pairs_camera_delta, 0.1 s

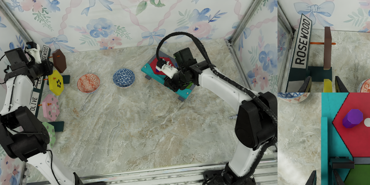R 138 -47 858, -36 14 92, 62 -70 35, 25. L -434 -131 858, 1 -35 94, 99 -15 -7, 36. Camera 853, -2 -47 -88

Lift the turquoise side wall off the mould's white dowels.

R: grip=-1 | L: position x=-1 y=-12 z=-3 rotation rx=+1.8 ry=-0.4 rz=+1.3 grip=+1
